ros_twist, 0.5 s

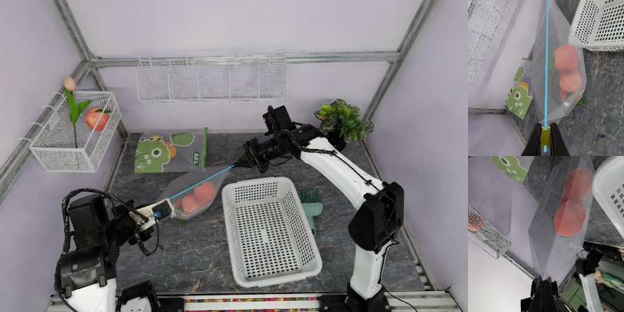R 347 46 270, -1 85 -53, -63 -42 -65, 1. L 199 265 279, 77 -36 -53, -64 -41 -65, 7. Camera -125 53 875, 64 -1 -77, -2 -100 -1

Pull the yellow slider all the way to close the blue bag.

right_twist: {linear: {x: -0.001, y: -0.001, z: 0.000}, angular: {x: 0.00, y: 0.00, z: 0.00}}
right_gripper: {position: 0.000}
left_twist: {linear: {x: 0.000, y: -0.001, z: 0.000}, angular: {x: 0.00, y: 0.00, z: 0.00}}
left_gripper: {position: 0.000}
